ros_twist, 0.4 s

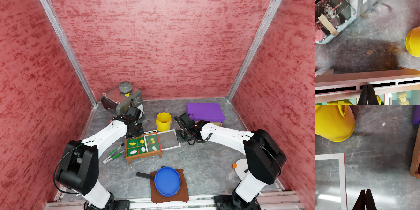R 332 -88 83, 42 12 -90, 16 -99 -5, 0. L 353 175 105, 38 -11 -92, 17 -97 19, 0. Camera -99 62 803, 70 -1 -71, -4 -100 -2

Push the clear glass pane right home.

right_twist: {linear: {x: 0.001, y: -0.004, z: -0.001}, angular: {x: 0.00, y: 0.00, z: 0.00}}
right_gripper: {position: 0.000}
left_twist: {linear: {x: -0.001, y: 0.001, z: 0.000}, angular: {x: 0.00, y: 0.00, z: 0.00}}
left_gripper: {position: 0.000}
